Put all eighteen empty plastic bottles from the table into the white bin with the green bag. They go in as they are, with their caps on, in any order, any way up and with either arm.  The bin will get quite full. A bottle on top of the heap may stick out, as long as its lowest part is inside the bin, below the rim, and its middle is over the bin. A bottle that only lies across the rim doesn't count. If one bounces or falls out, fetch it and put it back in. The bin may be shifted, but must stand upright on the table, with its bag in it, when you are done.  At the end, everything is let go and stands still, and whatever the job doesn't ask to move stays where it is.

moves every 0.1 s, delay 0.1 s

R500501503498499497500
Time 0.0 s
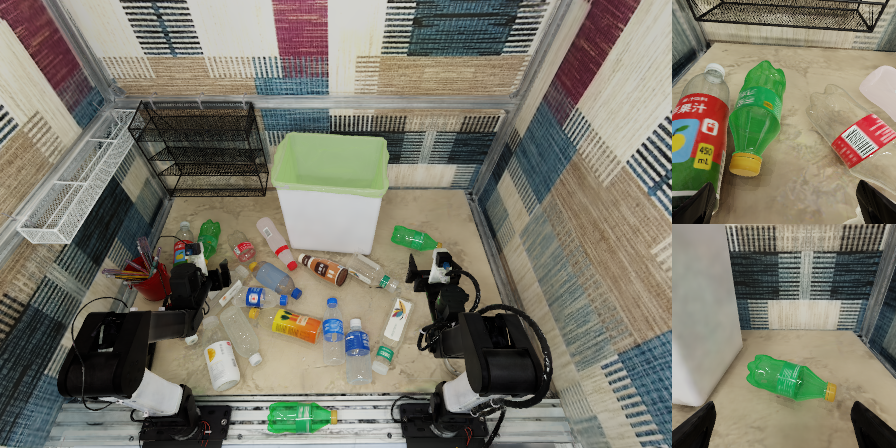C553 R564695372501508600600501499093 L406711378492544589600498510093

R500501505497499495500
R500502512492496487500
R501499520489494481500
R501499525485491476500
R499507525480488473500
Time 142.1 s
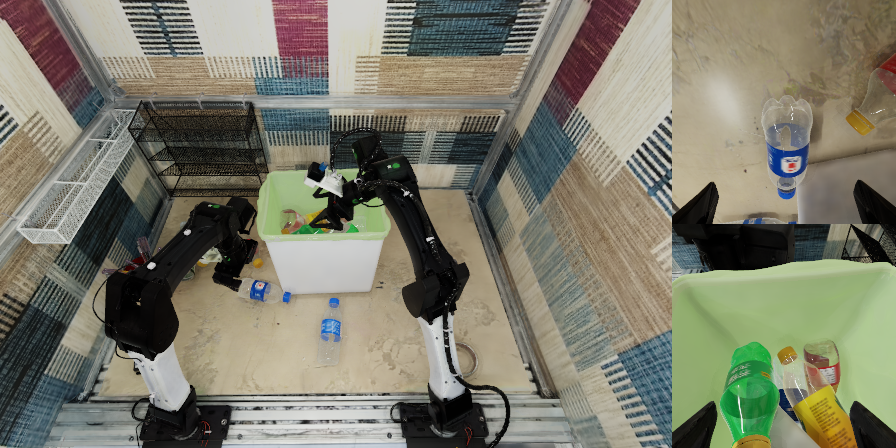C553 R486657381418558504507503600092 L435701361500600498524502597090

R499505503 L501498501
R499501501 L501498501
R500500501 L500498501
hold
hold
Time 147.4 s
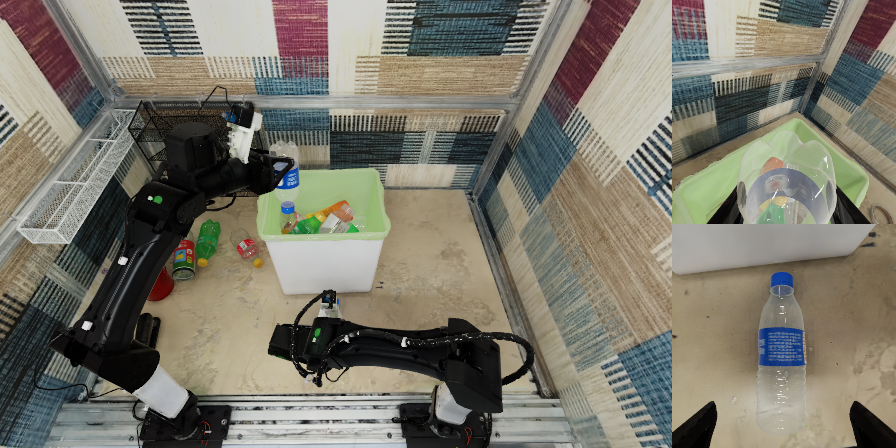C553 R495703319508587548599497489092 L476616383570532564571485431052

L538565527508520534490
L534565524507520532490
L529562521506518528490
L525557519506517524490
L520548516505514519490
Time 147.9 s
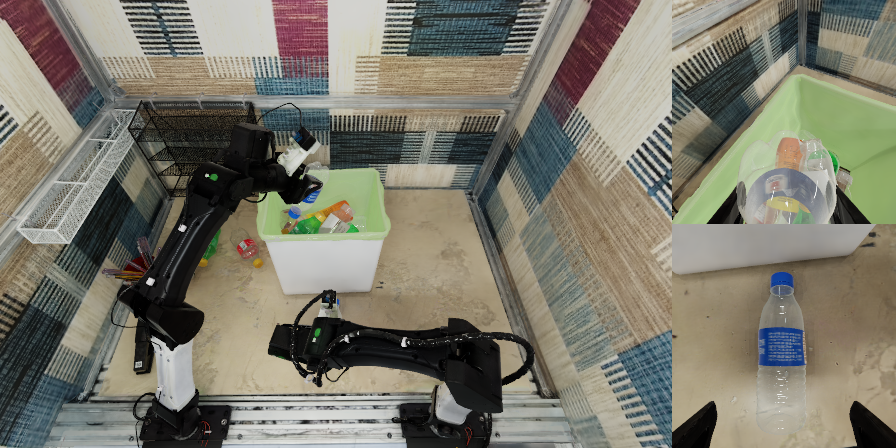C553 R495703319508587548599497489092 L489639390567556550552513416052

L517539514504511515490
L514527512504508510490
L512520511503506506490
L509515510503504503536
L508511511502502501536
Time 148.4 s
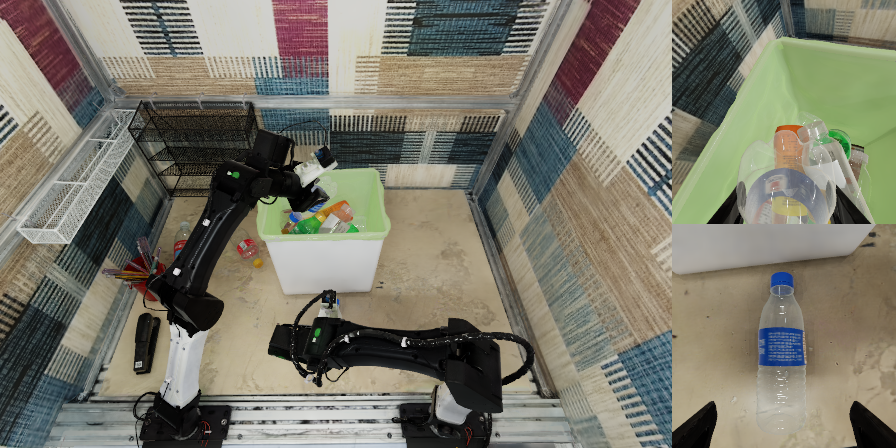C553 R495703319508587548599497489092 L492647391563563544541521411061

L508511511502501501526
L508510511
L509510511
L509509511
L509508511
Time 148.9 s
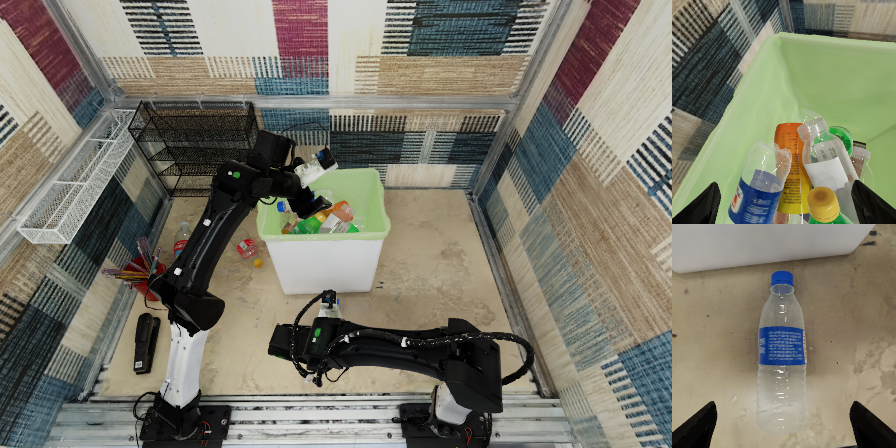C553 R495703319508588548599497489092 L493649391562564544540522411086

L507505509
L504500506
L502495502
L500493500
L500495499
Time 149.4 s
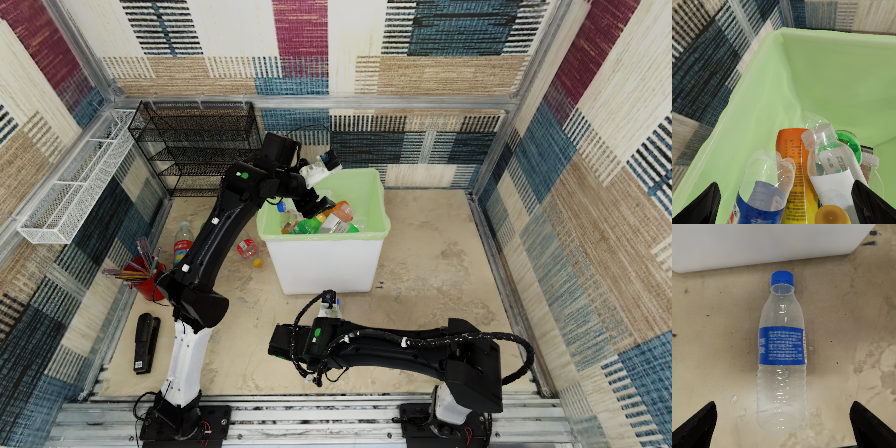C553 R495703319508588548599497489092 L494651394563564545540523411086

L499496498
L499497498
L499498498
L499499498
L499499498
L499499498
L499499498
L499499498
L499499498
L499499498
L499499498
L499499498
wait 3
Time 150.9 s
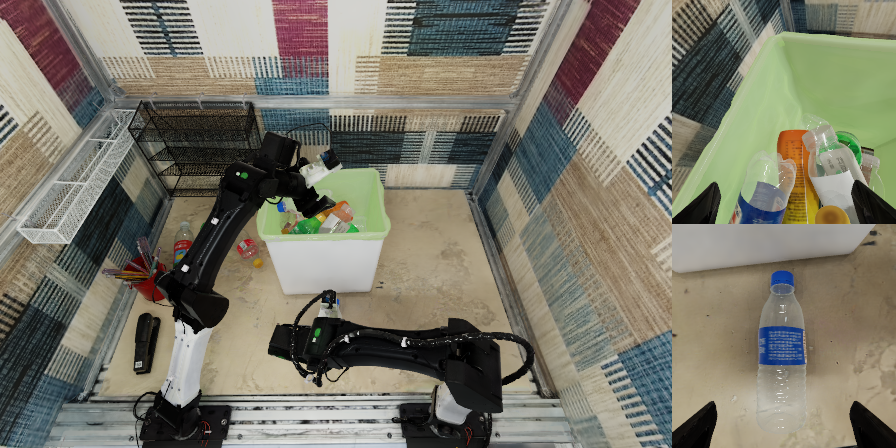C553 R495703319508588548599497489092 L494650393563563545540523411086

hold
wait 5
L500502501
L500502501
R500507503 L494499500499499499500
R500515507 L488496499498497498500
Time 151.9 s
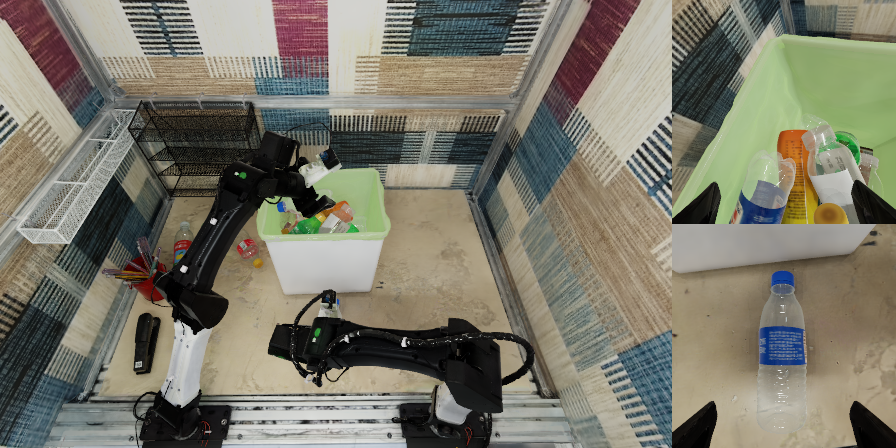C553 R495703319508588548599497489092 L494650393563563545540523411087

R501531514501500501500 L470486498497492495500
R504547520 L454473497498487492500
R505555523 L434465500497481488500
R500555525 L425460502496477485500
R496545519 L424469504492476483500
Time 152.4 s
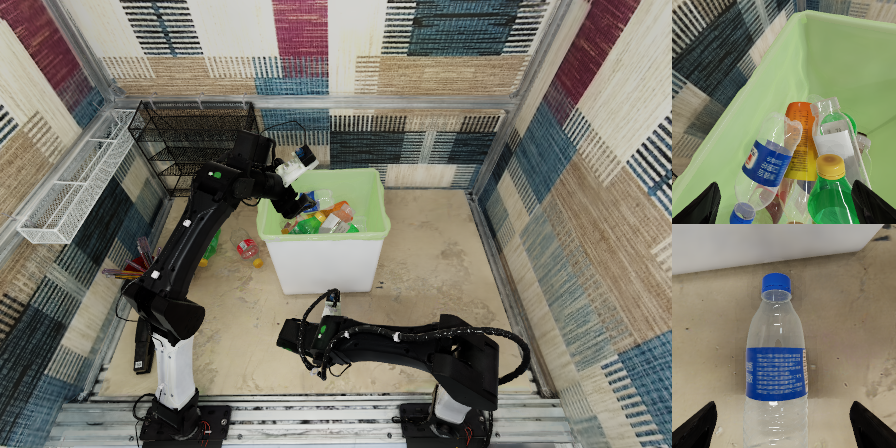C553 R497716326509587548599497488092 L474643390558563551556515418087

R496535514 L426482506488475482500
R497524508500498500488 L428501507484475482495
R499520504500498499488 L429514506480475483495
R502519502499499498469 L432529505480474487494
R506520501498500497476 L435537506481473491500
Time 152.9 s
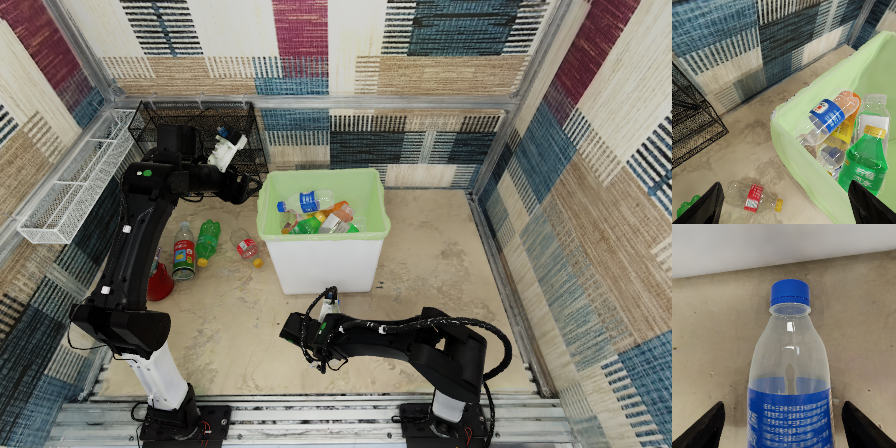C553 R495721330505587550599501489070 L441640394549562561582491443081

R507517499498500496460 L441550505483474498495
R508515496498500496472 L444555509486475504500
R508508495498500496475 L445562512488476511500
R508502496498500496475 L445564516491476515500
R508483497498499497475 L445565517493477518500
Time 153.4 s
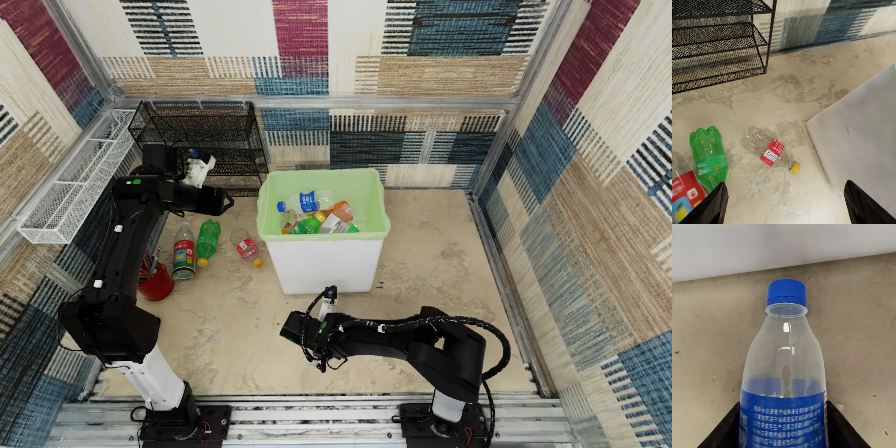C553 R495721331505587550599501489055 L419668394524580555596488475076

R507463497498498499490 L445567518494478520500
R505443495499494506490 L446567520495480521500
R505433493500490512490 L447571522495481522500
R510436490501484516490 L454571522495484518500
R510442489501481518490 L460568519496486515500
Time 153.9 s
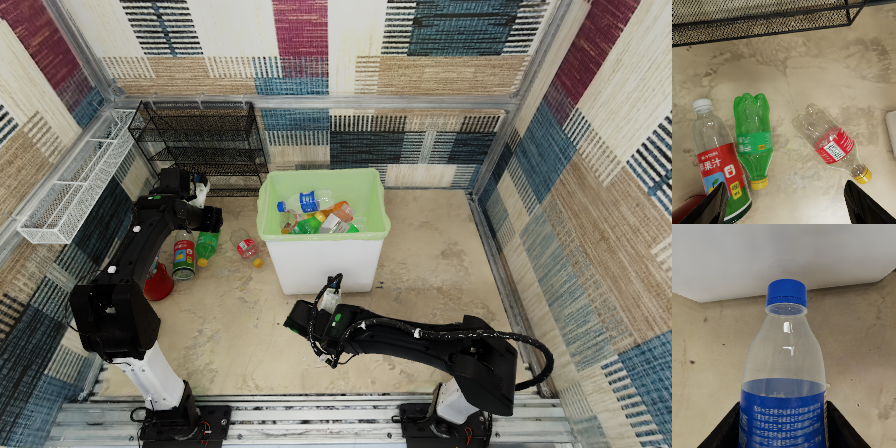C553 R495699329488585552599515497055 L406690397497586550599508492076

R508448488502477518490 L470550516498490511500
R506454487503475518490 L477534515501493507500
R501455488505473517490 L483520513502495505500
R498452489507471518490 L487515509501496503500
R494447493510471518490 L489515506499496502500
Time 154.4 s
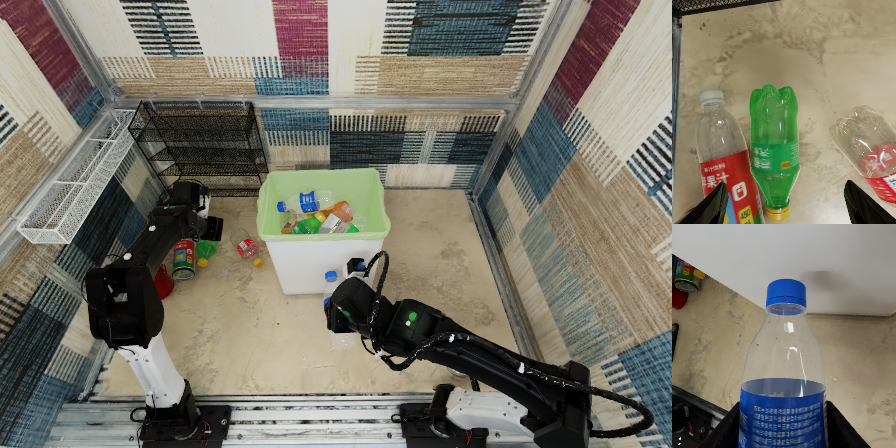C553 R501674326454573550589540523055 L401700401487585551599516498076

R492441497512471517490 L490516503498497501500
R489434505515474516490 L490517502497497501500
R488430512517476514490 L491517502497497501500
R488433522518480510490 L492516501497497501500
R487438530517483506490 L496510500498498501500
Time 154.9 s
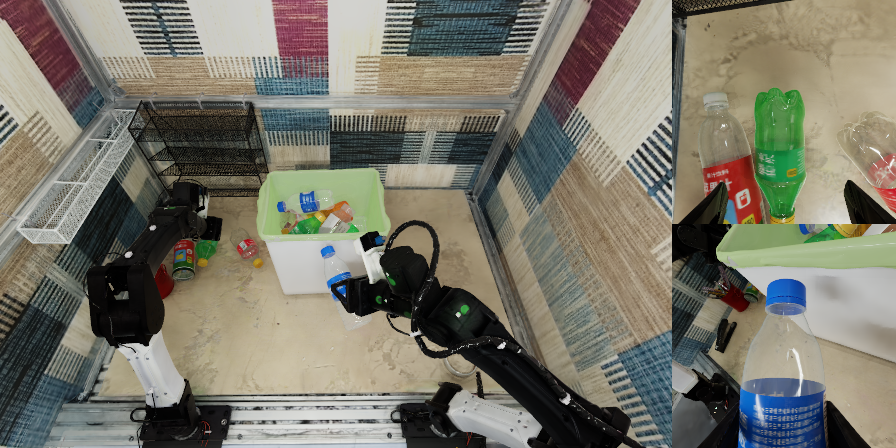C553 R503649332431554549572548549055 L399703401486586549599517500076

R486448540517486501490 L498502500
R488456546516487498490
R488464552517488495490
R489468556518489493490
R488478557518488490490
